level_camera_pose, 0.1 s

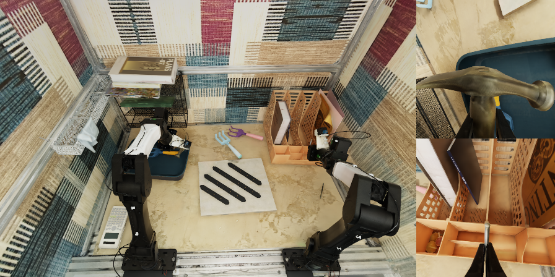R 484 742 578, -2 55 83, 100 0 2, 4. L -178 749 605, 17 92 35, -30 39 -87, 24. Camera 885, -1 76 65, 100 1 0
R621685394498555583600500502004 L455687401517592535470539413024

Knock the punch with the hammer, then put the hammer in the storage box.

R625687396504557582600501495000 L448698398513599509467513406000
